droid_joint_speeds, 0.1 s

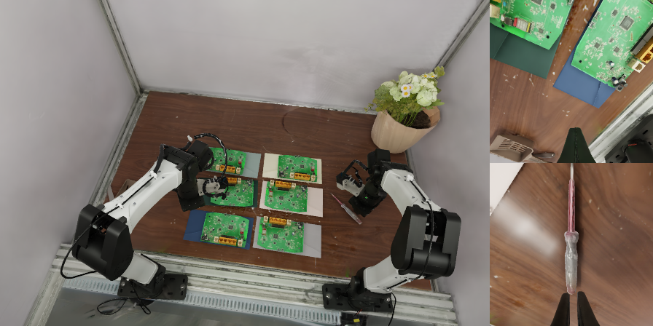R joints -7 91 59 -55 1 -47, 265 -334 53, -1 0 -100, 65 -76 -1, 8. L joints -26 84 66 -73 -1 41, 223 205 120, 0 1 -100, -91 -41 0, 2. Camera -149 36 959, 54 2 -84, 5 -100 2

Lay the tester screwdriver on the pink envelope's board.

[0.00, 0.00, 0.00, 0.00, 0.00, 0.00, 0.90, 0.00, -0.01, 0.00, -0.01, 0.00, -0.01, 0.98]
